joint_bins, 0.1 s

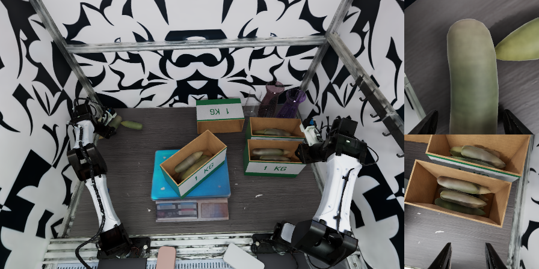R joints -28 73 84 -77 -18 -34, 267 -385 271, 48 8 -87, 17 -99 0, 36. L joints 23 156 142 -50 17 53, 585 494 23, 49 -11 -87, -52 -84 -18, 71. Camera -117 -9 959, 57 -1 -82, -3 -100 -1

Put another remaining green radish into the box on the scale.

128 128 128 128 128 128 101 128 129 129 128 128 128 196
